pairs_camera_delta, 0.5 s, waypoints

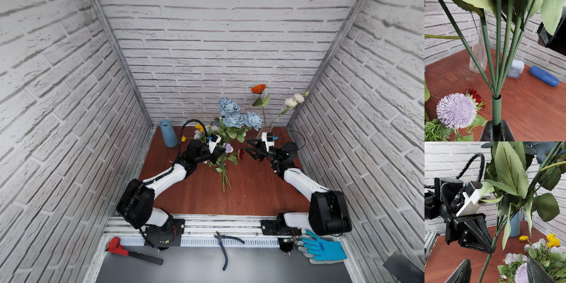R 178 19 734, -95 -30 12, 31 -72 62, 48. L 60 47 792, 85 -22 47, 51 54 -67, 6. Camera 894, 1 -63 -78

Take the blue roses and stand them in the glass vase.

R: position x=-33 y=-10 z=-2 rotation rx=+3.0 ry=-10.2 rz=-1.1 grip=+1 | L: position x=+8 y=-33 z=-35 rotation rx=+15.1 ry=+21.7 rz=+8.8 grip=-6
